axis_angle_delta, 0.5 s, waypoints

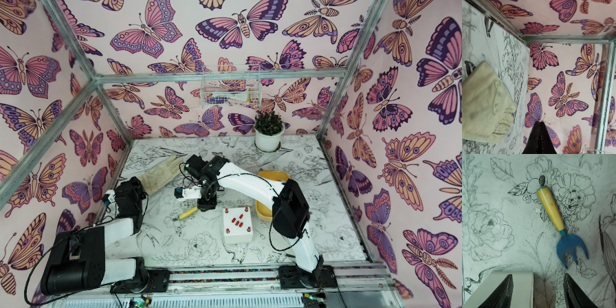R 237 75 149, -1 29 -96, 100 8 2, 53. L 360 383 152, 91 35 -23, 21 8 97, 0. Camera -134 -38 874, 65 0 -76, -2 -100 -2

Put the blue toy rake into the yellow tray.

right position: 3.4 6.9 -9.8; rotation: 0.07 0.08 0.99 27.5; gripper: 5.4
left position: 0.0 0.0 0.0; rotation: 0.16 -0.99 0.02 0.1
